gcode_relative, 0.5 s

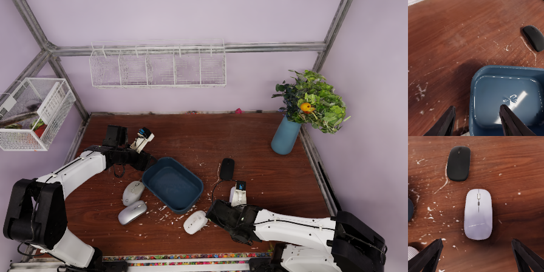R 195 -176 78, 66 -12 -74, -17 -98 0, 88. L 382 160 130, 43 -50 -75, -63 -76 15, 55. Camera -127 -50 886, 63 -1 -77, -2 -100 0

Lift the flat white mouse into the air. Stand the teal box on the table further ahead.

T1 G91 G1 X0.3 Y0.2 Z-0.1 A-0.2 B0.1 C-0.1 S88.4
T2 G91 G1 X0.3 Y0.5 Z0.5 A-0.2 B0.2 C-0.1 S54.5
